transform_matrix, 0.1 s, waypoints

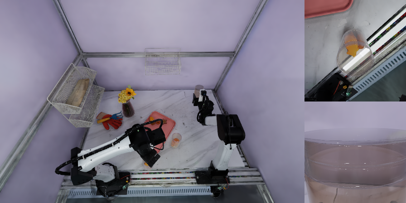R 543 -308 165, 100 1 -1, 1 -100 9, 63. L 79 94 209, 0 -6 -100, -70 -71 4, 93. Camera -118 67 899, 63 -1 -78, -2 -100 0
right matrix: 0.008 0.006 1.000 0.543 0.093 -0.996 0.006 -0.308 0.996 0.093 -0.008 0.165; gripper: 0.063
left matrix: 0.713 -0.701 0.004 0.079 -0.699 -0.712 -0.064 0.094 0.048 0.043 -0.998 0.209; gripper: 0.093

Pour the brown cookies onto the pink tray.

right matrix: 0.004 -0.088 0.996 0.579 0.034 -0.995 -0.088 -0.369 0.999 0.034 -0.001 0.139; gripper: 0.050
left matrix: 0.755 -0.656 0.006 0.078 -0.655 -0.754 -0.056 0.098 0.041 0.039 -0.998 0.212; gripper: 0.094
